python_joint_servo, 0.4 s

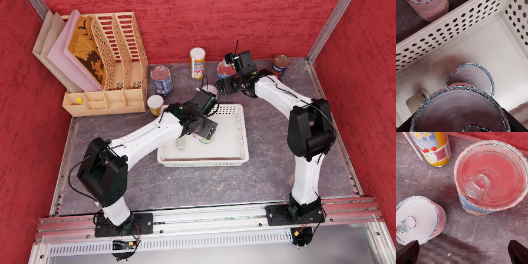R joints 19 120 96 -27 -1 -1, 517 -119 110, 59 21 -78, 34 -94 0, 91. L joints -45 103 81 -41 -7 -10, 322 10 121, 41 -22 -89, -54 -84 -3, 74. Camera -81 43 853, 46 -2 -89, -6 -100 -1
right.servo_j([0.333, 2.093, 1.681, -0.475, -0.009, -0.020])
right.gripper.move(0.091)
left.servo_j([-0.787, 1.792, 1.412, -0.718, -0.122, -0.171])
left.gripper.move(0.074)

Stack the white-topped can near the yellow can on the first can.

left.servo_j([-0.790, 1.731, 1.344, -0.607, -0.086, -0.141])
left.gripper.move(0.040)
